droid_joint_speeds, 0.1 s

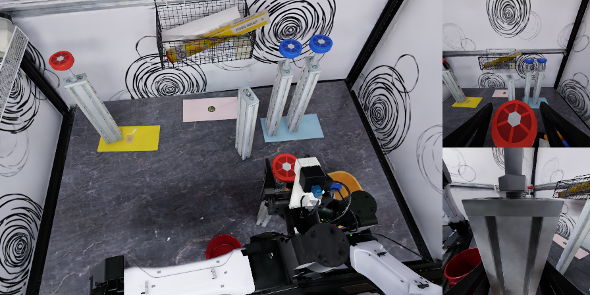R joints 8 70 17 59 -64 3, 250 -116 230, 31 95 3, 95 -31 2, 61. L joints -80 112 101 14 -85 3, 250 -121 391, 100 9 0, 9 -100 0, 77. Camera 15 4 865, 50 1 -87, -1 -100 -1

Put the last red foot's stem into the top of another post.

[0.01, -0.01, -0.01, -0.01, 0.01, 0.00, 0.58, 0.00, 0.00, -0.01, 0.01, -0.01, 0.01, 0.18]
